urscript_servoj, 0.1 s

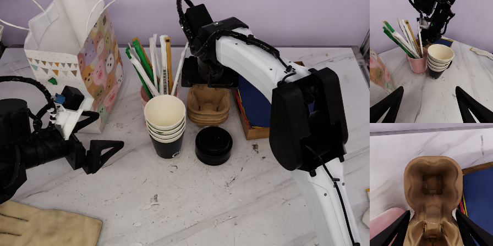R joints 27 137 125 -55 13 28, 510 -78 93, 45 -2 -89, -4 -100 1, 85. L joints -9 71 26 17 40 14, 308 142 158, 57 -75 -34, -77 -63 8, 92. Camera -104 -30 722, 61 2 -79, 2 -100 -1
servoj([0.4676, 2.3983, 2.1832, -0.9546, 0.2245, 0.4812]) # right
rq_move(23) # right
servoj([-0.1488, 1.2392, 0.4592, 0.2999, 0.7015, 0.2471]) # left
rq_move(2) # left

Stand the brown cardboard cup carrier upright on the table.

rq_move(25) # right
servoj([-0.1697, 1.3282, 0.4155, 0.4866, 0.7489, 0.2719]) # left
rq_move(1) # left
